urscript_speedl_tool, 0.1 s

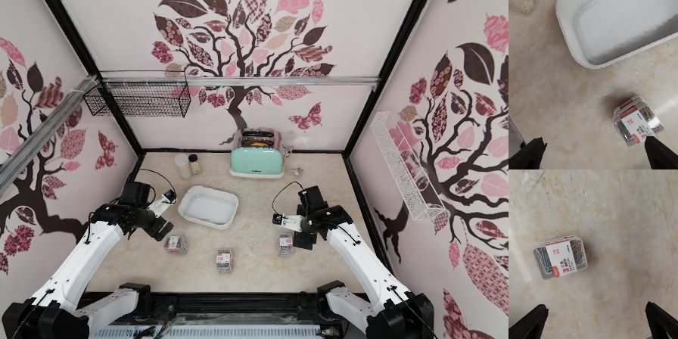R 158 736 341, -16 93 32, 19 -29 94, 93. L -340 723 366, 5 91 41, 77 23 -59, 92. Camera 890, 0 77 64, 100 0 0

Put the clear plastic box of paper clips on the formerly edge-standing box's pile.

speedl(in_tool([0.003, -0.004, 0.003, 0.00, 0.00, 0.00]), a=5) # right
rq_move(1) # right
speedl(in_tool([0.000, 0.000, 0.000, 0.00, 0.00, 0.00]), a=5) # left
rq_move(1) # left
